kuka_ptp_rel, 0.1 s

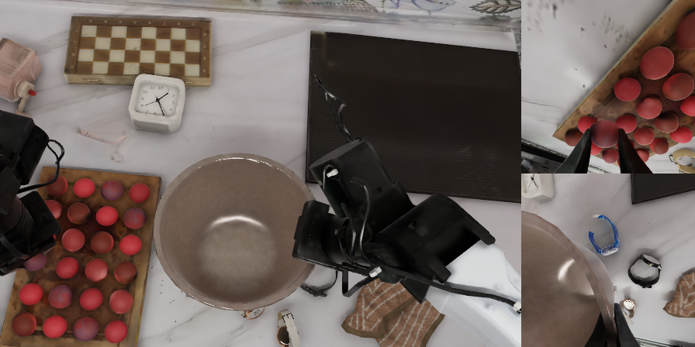R joints 33 72 59 -54 -3 47, 232 -137 160, 31 26 -92, -18 -93 -32, 8. L joints -16 90 58 -60 1 -51, 243 233 72, -4 1 -100, 58 -81 -3, 29. Camera -4 -7 863, 42 -9 -90, -4 -100 8

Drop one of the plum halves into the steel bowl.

R: GRIP(0.0)
L: PTP_REL {A1 -3.27, A2 -0.39, A3 5.50, A4 -4.13, A5 0.18, A6 -2.87}
L: GRIP(28.0)
